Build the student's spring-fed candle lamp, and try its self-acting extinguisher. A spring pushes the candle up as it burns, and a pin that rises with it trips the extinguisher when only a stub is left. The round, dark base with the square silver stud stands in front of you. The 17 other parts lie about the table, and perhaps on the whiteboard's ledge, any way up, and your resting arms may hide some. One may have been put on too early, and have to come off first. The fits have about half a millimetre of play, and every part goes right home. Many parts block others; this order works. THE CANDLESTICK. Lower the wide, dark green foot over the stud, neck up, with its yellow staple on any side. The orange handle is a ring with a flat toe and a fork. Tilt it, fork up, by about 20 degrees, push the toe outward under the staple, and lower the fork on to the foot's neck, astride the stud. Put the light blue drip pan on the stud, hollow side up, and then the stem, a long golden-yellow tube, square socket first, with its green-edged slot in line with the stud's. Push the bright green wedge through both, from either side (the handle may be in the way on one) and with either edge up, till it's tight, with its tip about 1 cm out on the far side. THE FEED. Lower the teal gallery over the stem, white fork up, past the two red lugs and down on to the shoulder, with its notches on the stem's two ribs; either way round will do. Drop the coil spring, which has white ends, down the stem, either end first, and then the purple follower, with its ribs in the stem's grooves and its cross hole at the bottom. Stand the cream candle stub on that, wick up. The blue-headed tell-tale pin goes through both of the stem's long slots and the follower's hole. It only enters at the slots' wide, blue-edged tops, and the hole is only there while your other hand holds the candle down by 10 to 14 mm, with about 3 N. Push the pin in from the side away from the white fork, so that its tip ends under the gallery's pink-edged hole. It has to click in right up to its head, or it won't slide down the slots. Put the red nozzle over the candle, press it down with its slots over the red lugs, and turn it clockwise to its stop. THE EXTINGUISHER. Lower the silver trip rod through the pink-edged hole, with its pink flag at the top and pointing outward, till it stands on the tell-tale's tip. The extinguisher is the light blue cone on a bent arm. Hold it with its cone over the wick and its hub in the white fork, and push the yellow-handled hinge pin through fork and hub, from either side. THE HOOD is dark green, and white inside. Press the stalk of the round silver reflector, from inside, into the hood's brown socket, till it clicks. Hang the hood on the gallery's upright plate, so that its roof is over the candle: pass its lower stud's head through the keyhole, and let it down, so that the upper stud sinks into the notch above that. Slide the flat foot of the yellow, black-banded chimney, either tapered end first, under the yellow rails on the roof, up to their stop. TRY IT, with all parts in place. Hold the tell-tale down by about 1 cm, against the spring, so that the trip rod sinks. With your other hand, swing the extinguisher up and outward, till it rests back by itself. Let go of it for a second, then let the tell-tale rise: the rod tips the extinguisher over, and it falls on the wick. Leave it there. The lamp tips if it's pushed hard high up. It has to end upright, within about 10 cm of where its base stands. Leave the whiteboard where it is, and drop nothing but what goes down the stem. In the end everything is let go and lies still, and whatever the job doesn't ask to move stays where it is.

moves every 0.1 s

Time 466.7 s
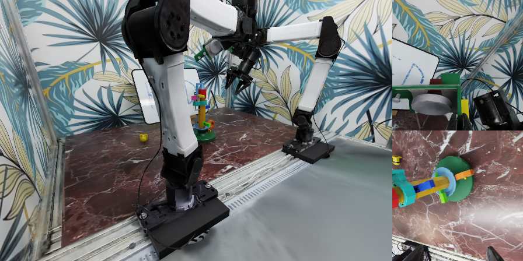C521 R540529455449585493578550538058 L524471437482493598577437510004

R485474486519475522500 L487471500525505454497
R490481488514482517500 L488470499526506455497
R492487493509488512500 L487470497527508456497
R494490496506493509500 L486472496527509457497
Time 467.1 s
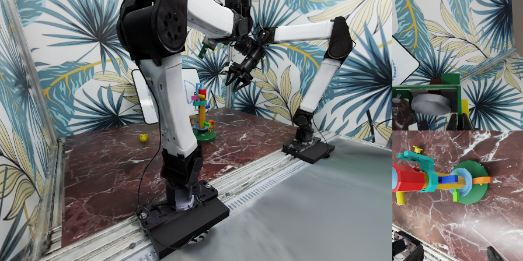C521 R538526452440580493564553555058 L518464436477482596547412494004

R494490498504495507500 L492480498520508469497
R494491498503496506500 L500486501514508481497
R495491498502497506500 L505493504509507491497
R495491498502497506500 L507498506506506497497
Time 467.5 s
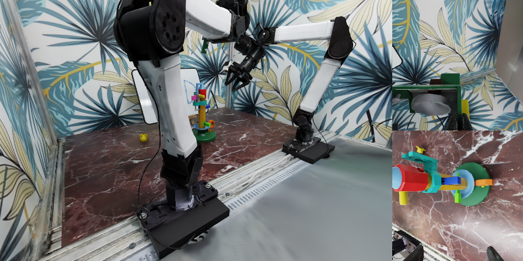C521 R537525452439579493562553558058 L514459433473474593522405480004

R496492498502497505500 L507500506504505499497
R498494499501498504500 L508501507503505501497
R499497499 L508501507502505502497
L509502506501504502497
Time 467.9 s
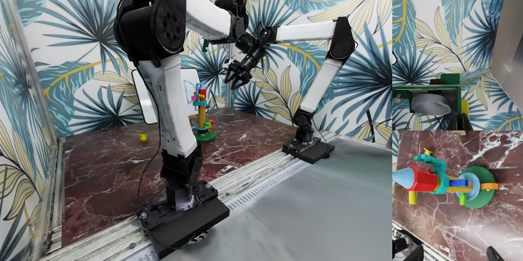C521 R536523451435576493558555560058 L514458434475471592520405476004

L508504506500503502497
L506505505
L504504503
hold
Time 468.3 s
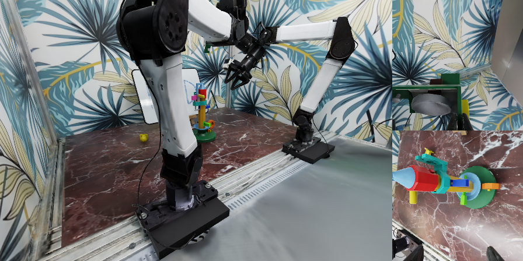C521 R536523451435576493558555560058 L516459435477471593521405475004

hold
hold
L493498499504500492497
L488496499508502484497
L483504505508501481497
